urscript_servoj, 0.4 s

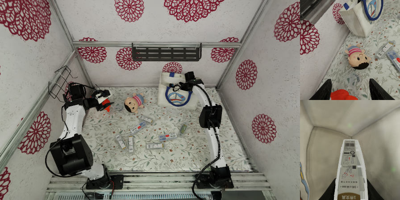R joints 7 152 147 -55 -26 -73, 603 -149 108, 42 49 -76, 90 -13 42, 40. L joints 18 88 75 -36 53 75, 399 296 267, 63 -64 -45, -77 -42 -47, 58. Camera -128 59 886, 64 -1 -77, -1 -100 0
servoj([0.1269, 2.6489, 2.5626, -0.9565, -0.4597, -1.2797]) # right
rq_move(145) # right
servoj([0.3127, 1.5372, 1.3041, -0.6322, 0.9296, 1.3064]) # left
rq_move(94) # left

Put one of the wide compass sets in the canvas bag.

servoj([0.1240, 2.6732, 2.5541, -1.0062, -0.4140, -1.2620]) # right
rq_move(103) # right
